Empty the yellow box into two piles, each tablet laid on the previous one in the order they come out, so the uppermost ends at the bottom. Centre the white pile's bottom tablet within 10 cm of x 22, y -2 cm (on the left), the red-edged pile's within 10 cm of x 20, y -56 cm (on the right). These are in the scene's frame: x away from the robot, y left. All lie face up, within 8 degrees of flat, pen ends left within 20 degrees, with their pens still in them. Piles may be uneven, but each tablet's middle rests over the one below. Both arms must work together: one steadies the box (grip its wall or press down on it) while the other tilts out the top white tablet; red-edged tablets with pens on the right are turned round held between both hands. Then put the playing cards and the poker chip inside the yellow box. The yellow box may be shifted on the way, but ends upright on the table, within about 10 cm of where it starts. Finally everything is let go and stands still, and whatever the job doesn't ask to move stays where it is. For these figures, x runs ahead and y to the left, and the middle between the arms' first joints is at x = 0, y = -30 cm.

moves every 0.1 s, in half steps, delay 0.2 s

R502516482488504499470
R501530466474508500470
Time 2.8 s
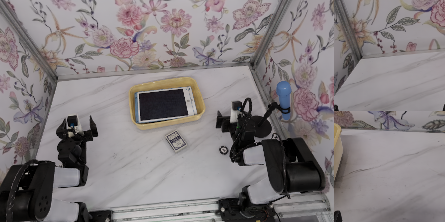C557 R564690373498530595600492504094 L403675356474505596595517525094

R502544450464512499484
R503550442458514500500
R500556428450518500500
R499558414442520501500
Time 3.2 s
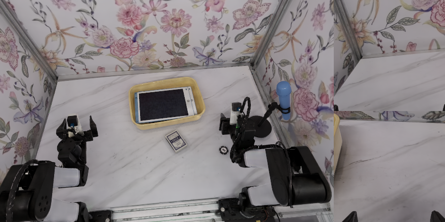C557 R563691369501540592600492502064 L403675356474505596595517525094

R496542407442520503500
R498530407442522503500
R498524409442522503500
R498524405442522503500
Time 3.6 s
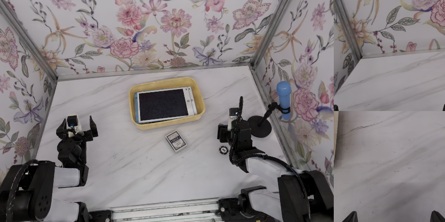C557 R561696358504558581600494499064 L403675356474505596595517525094

R498522402440522503500
R498518402441522505500
R496510409447520508500
R495508419453518508500
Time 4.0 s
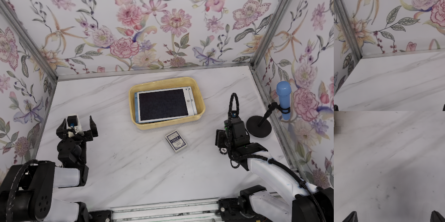C557 R558697346507579561600497493064 L403675356474505596595517525094

R495504437465514507500
R494512455476510504500
R495520467482506502500
R494522477486504503500
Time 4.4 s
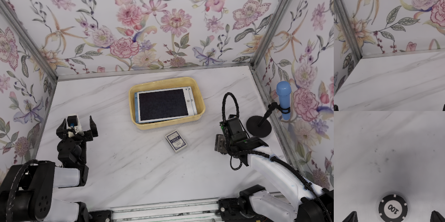C557 R557699337509589545599498486064 L403675356474505596595517525094

R496522482490502501500
R495522484490500501500
R495524484492500501500
R495524486492500501500
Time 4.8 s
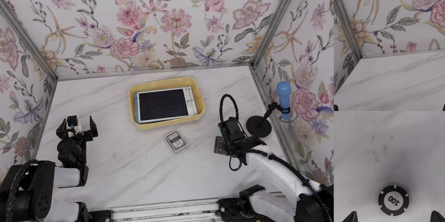C557 R557701335509591541599498484064 L403675356474505596595517525094

R495522488494500501500
R495514490
R495508492
R497504494
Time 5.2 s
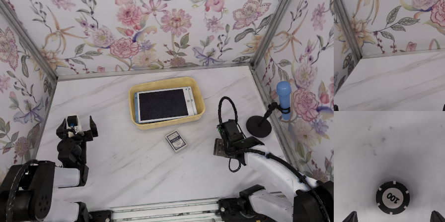C557 R557704334509592538599497484064 L403675356474505596595517525094

R497504494
R497504494
R497504492
R499504494
R501504494
R501504494
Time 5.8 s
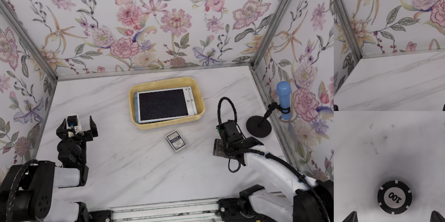C557 R556704333508592538599498484064 L403675356474505596595517525094

R500502496
hold
hold
hold
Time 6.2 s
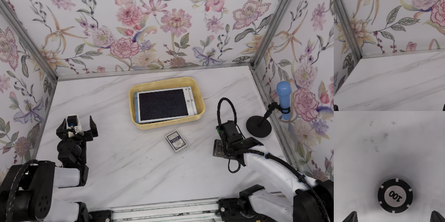C557 R556705333508592538599498484064 L403675356474505596595517525094

R501506506
R501510516504498502500
R500520522
R500522526506498503500
R502518526506498501500
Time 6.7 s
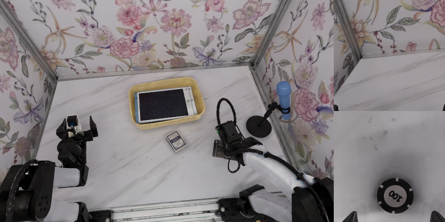C557 R556706333508593537599498484064 L403675356474505596595517525094

R502514524506498501500
R502512520506500501500
R505512516
R507514515
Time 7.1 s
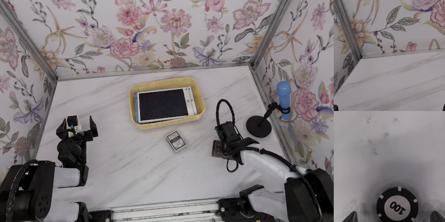C557 R556710334507593536599498485064 L403675356474505596595517525094

R507514513502500500500
R505510512
R505510506
R506510501
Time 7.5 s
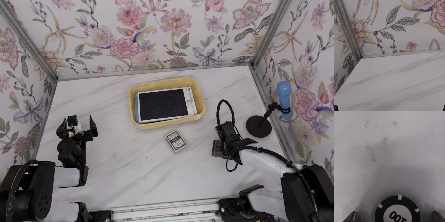C557 R556711336507592538599499484064 L403675356474505596595517525094

R506510499
R506508499
R506510497
R506510497
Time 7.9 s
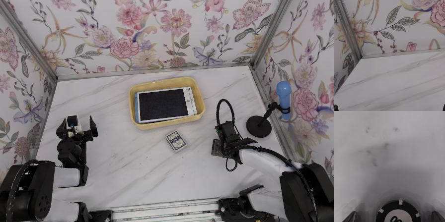C557 R556711337508592539599499484064 L403675356474505596595517525094

R506510499
R506510497
R506506497496498498466
R506502497496500498466
R504502494496498498482
R504502494496498498492
R504460496496498500492
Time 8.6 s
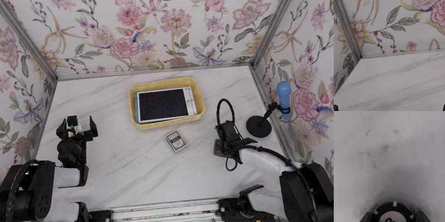C557 R556711337508592539599499484039 L403675356474505596595517525094

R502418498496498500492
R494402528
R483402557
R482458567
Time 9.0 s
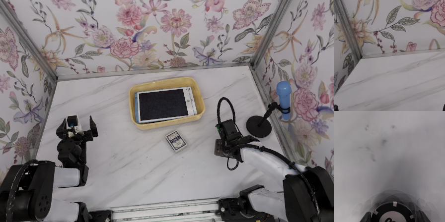C557 R556706337507593537599498484035 L403675356474505596595517525094

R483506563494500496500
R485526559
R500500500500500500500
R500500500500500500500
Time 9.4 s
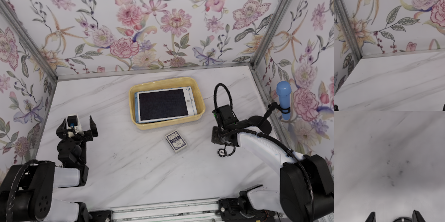C557 R553702345508594534599497485031 L403675356474505596595517525094

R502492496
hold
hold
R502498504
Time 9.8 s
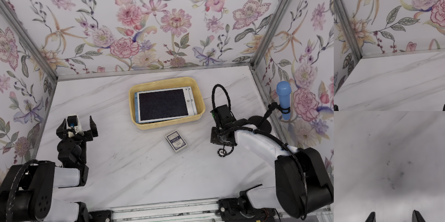C557 R553703345509594532599496485031 L403675356474505596595517525094

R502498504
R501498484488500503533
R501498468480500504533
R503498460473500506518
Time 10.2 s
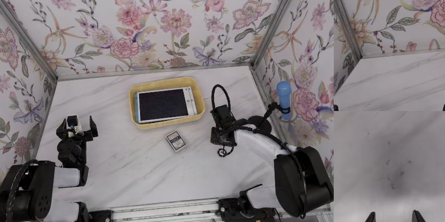C557 R553704345509595531599496485038 L403675356474505596595517525094

R500494472480500504500
R500492474482498504500
R500492476482498504500
R502490478484498505500
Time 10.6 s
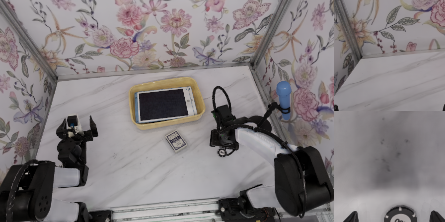C557 R554704340507598521599496485063 L403675356474505596595517525094

R502490480484498505500
R501492486488498503500
R501490486488500505500
R503490486486500505500
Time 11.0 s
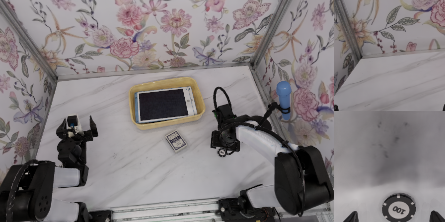C557 R554704336505599513599497485063 L403675356474505596595517525094

R503488486486500505500
R503490490490498503500
R501492494494498503500
R500492498
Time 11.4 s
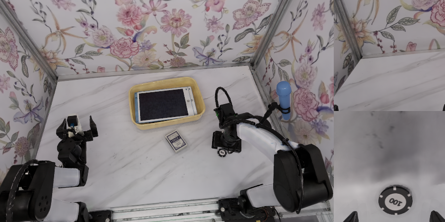C557 R555704334504600506599497484063 L403675356474505596595517525094

R500492500
R500492502
R500492502
R500492504
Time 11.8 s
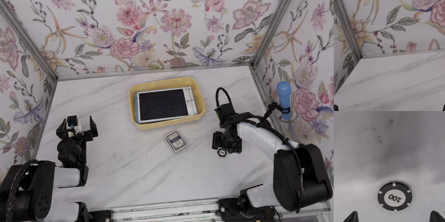C557 R555704333503600504599498484063 L403675356474505596595517525094

R500494502
hold
hold
hold
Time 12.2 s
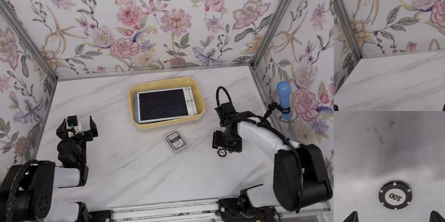C557 R555703334502600505599498485063 L403675356474505596595517525094

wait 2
R502506502
R502512502504500500500
R502522504
R502532504
R502536502
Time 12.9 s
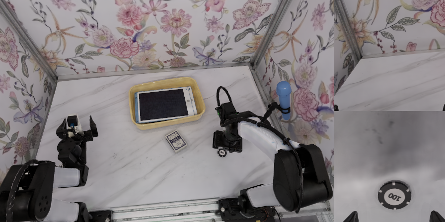C557 R555703334502600505599499485063 L403675356474505596595517525094

R502536498
R502534496
R503532494498500500500
R503530492
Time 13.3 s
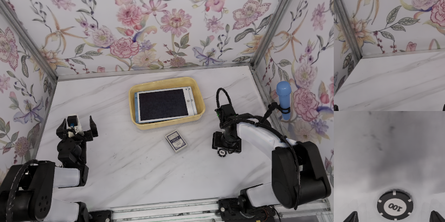C557 R555707335502600506599499485063 L403675356474505596595517525094

R503530492
R503524490
R503520492
R501516494
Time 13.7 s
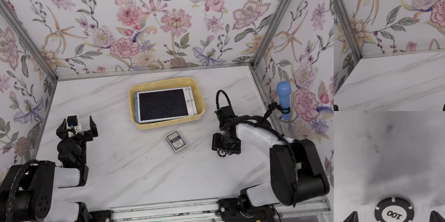C557 R555709334502600505599499485063 L403675356474505596595517525094

R501514492
R503514490
R503514490
R501512492
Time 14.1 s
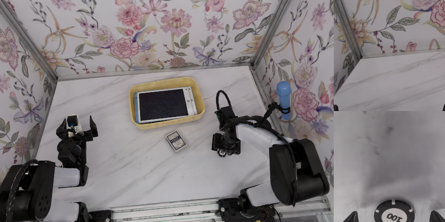C557 R555710334502600506599499485063 L403675356474505596595517525094

R500508496
hold
hold
hold
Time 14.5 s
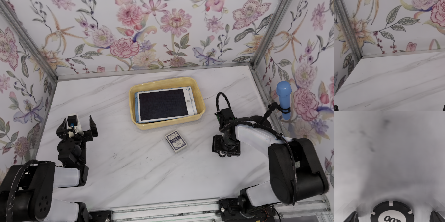C557 R555711333502600505599499485063 L403675356474505596595517525094

hold
R498502496
R499506492
R499504494
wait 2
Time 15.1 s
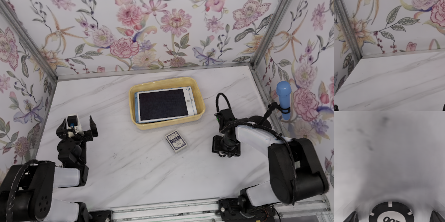C557 R555712333502600505599499485063 L403675356474505596595517525094

hold
R500500498500502498467
R500500498500502498467
R500500498500502498482
R502500498498500498492
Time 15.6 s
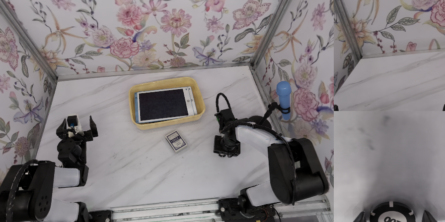C557 R555712333501600505599499485039 L403675356474505596595517525094

R502500498498500498492
R502500498498500498492
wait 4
R500472500
R500442502
R493436532
R489440563
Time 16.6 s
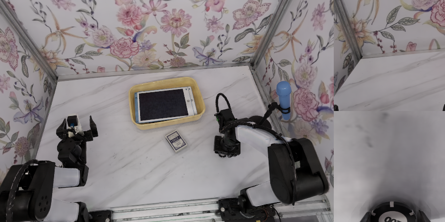C557 R555711332503600503599498485039 L403675356474505596595517525094

R485464583
R485488585
R493496558
R493496556
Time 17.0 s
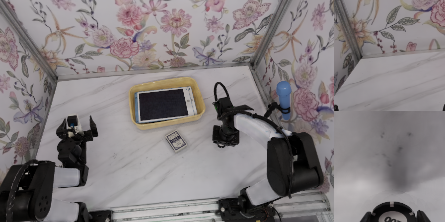C557 R553704341503600503599498485039 L403675356474505596595517525094

R493494556506500503490
R491496563506498503490
R494498550506498503490
R499504536506498503490
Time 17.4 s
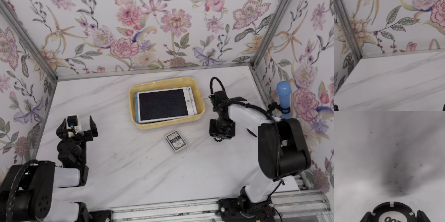C557 R551705350503600501599497485038 L403675356474505596595517525094

R502510528508500503490
R500514528508500503490
R502514528508500503490
R502514524508500503490
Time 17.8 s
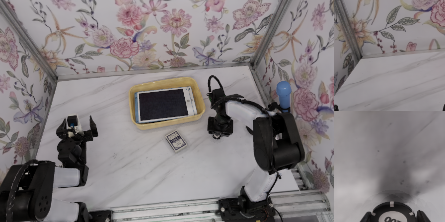C557 R550707352504600501599497485038 L403675356474505596595517525094

R502514522508500503490
R502516522508500503490
R504518518
R505514514
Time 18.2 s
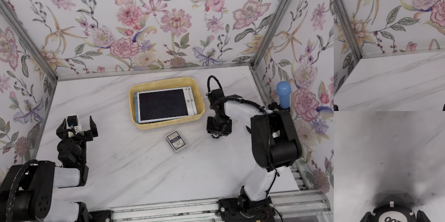C557 R550709354503600502599497485039 L403675356474505596595517525094

R505506512
R505502512
R505502510
R505502508
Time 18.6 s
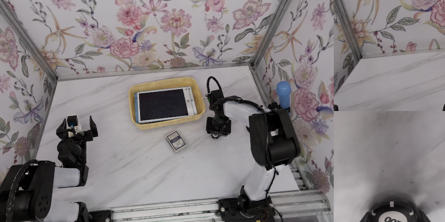C557 R550711355503600503599497485039 L403675356474505596595517525094

R502500504
hold
hold
hold
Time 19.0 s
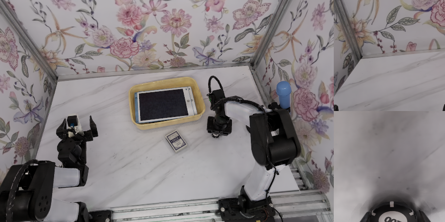C557 R551711356503600504599498484039 L403675356474505596595517525094

hold
hold
R498500500500500502540 L519500512487500493460
R498500500500500502540 L540500526473500484460
R498470500500498502525 L553496535466498479470
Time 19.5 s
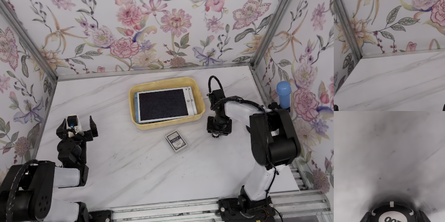C557 R551711356503600504599498485045 L403675356474506596595517525085

R496440504 L551508533460496476491
R496430506 L531540517456494480495
R493406511 L529554511450494480500
R493396507 L533544513452494480500
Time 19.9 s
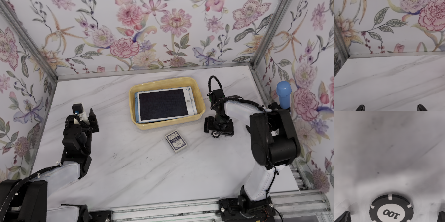C557 R551709355503600503599497485077 L412669363478516596597511521047

R494410499 L533524513463496483500
R492408499 L537518515463498483500
R492406495500498502500 L537532513455498482500
R492416497 L535532513459498484500
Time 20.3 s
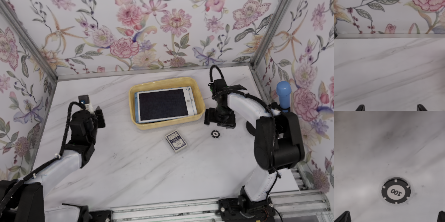C557 R550696358502600505599498485077 L418671367480537591598505520046

R483416509504496504500 L539526513459500482500
R473416516504492504500 L543530510458502480500
R470428518504492504500 L539526509461502483500
R455446530503488506500 L545524510461504483500
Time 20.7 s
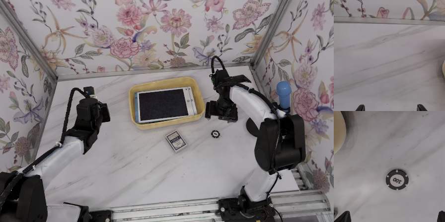C557 R549684361502600507599500485077 L423672372483553583598501520046

R447468534499486506500 L549524508457506482500
R451480532499488506500 L543522508461504485500
R444482541503486508500 L545520508461506483500
R440482547507486511500 L548524504457506482500
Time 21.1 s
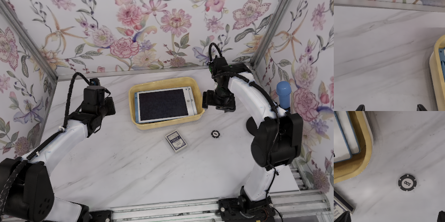C557 R544677367499599512599502490077 L429672376489565575598496518046

R444484547507486511500 L544524504461506485500
R437488551507484511500 L548522504459508482500
R433488556509484513500 L550524500455508482500
R439488551509486511500 L544520502461508485500
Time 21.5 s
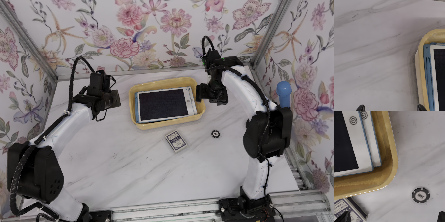C557 R537675375495599514600506495077 L435672381496576565598491516046

R438490549509486511500 L546520500459508484500
R440490547507486511500 L545524492457510486500
R439488551507486513500 L547520496459510486500
R453494532505488508500 L533522485467508489500
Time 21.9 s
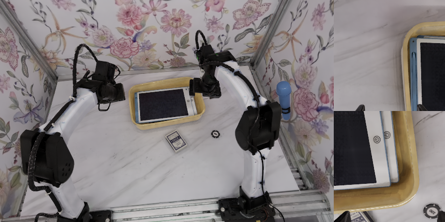C557 R529674384489598519599511502077 L442672387505586551598486514046

R460498521501490508500 L528524476469506491500
R463496515501490506500 L524520478470506493500
R460492523503490508500 L525516490474504494500
R462496519501492506500 L525518490476504494500
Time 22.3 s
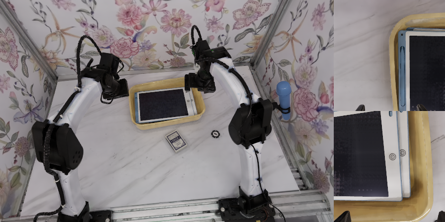C557 R525673389486597520599514505077 L445672388510590542598483513046

R465498511501492506500 L521520484478504494500
R467498509499492506500 L520518482478504494500
R469498507499492506500 L517516485480504494500
R469498511501492506500 L517516489482504496500
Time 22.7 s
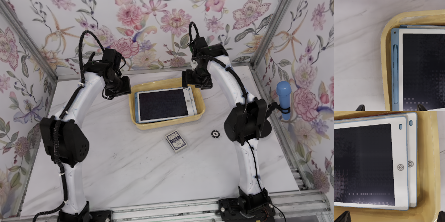C557 R522673393483596522598516508077 L448673389514592536597481512046

R471502508500492504500 L515518487482504496500
R474502502500494504500 L513518485482502498500
R476500500500494504500 L510518483486502499500
R480500494 L508516483488502499500
